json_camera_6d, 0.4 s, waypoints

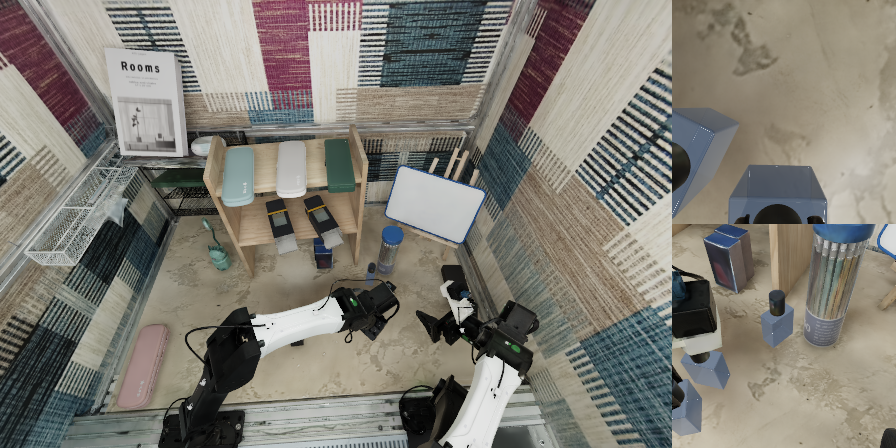R 250 206 727, -52 -31 79, 82 -45 37, 92. L 103 279 828, 29 36 89, 72 53 -45, 25. Camera 900, 0 -64 -77
{"right": {"position": [0.250, 0.206, 0.727], "rotation": [-0.241, -0.841, -0.485, 0.817, -0.445, 0.367], "gripper": 0.092}, "left": {"position": [0.103, 0.279, 0.828], "rotation": [0.632, -0.768, 0.103, 0.719, 0.531, -0.449], "gripper": 0.025}}

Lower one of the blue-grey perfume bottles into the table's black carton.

{"right": {"position": [0.250, 0.207, 0.728], "rotation": [-0.234, -0.847, -0.478, 0.824, -0.434, 0.364], "gripper": 0.092}, "left": {"position": [0.103, 0.279, 0.828], "rotation": [0.630, -0.770, 0.097, 0.717, 0.530, -0.453], "gripper": 0.017}}
